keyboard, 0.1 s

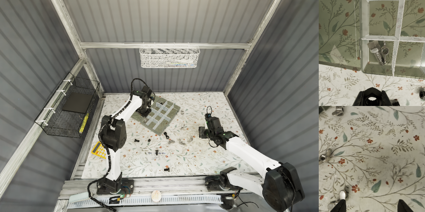R 298 765 421, -2 77 63, 100 0 4, 58. L -110 744 532, -5 97 22, 81 17 -56, 20. Camera 880, 0 77 63, 100 0 0

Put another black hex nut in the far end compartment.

L> a1 f10 w1 x20
